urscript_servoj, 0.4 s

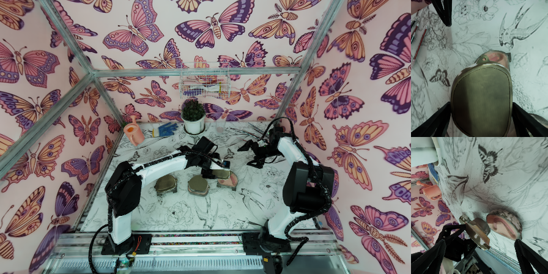R joints -11 103 78 -61 -46 24, 355 -250 140, 19 70 -69, -47 -55 -69, 95. L joints -47 117 91 -32 21 55, 303 -109 107, 7 -61 -79, -94 22 -25, 83. Camera -49 -48 798, 64 0 -77, -1 -100 -1
servoj([-0.1879, 1.7891, 1.3605, -1.0617, -0.8014, 0.4227]) # right
rq_move(1) # right
servoj([-0.8187, 2.0379, 1.5872, -0.5636, 0.3668, 0.9646]) # left
rq_move(33) # left

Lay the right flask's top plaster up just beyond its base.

servoj([-0.1787, 1.7967, 1.3616, -1.0582, -0.8346, 0.4361]) # right
rq_move(0) # right
servoj([-0.7277, 1.8740, 1.3355, -0.1363, 0.5161, 1.0695]) # left
rq_move(94) # left
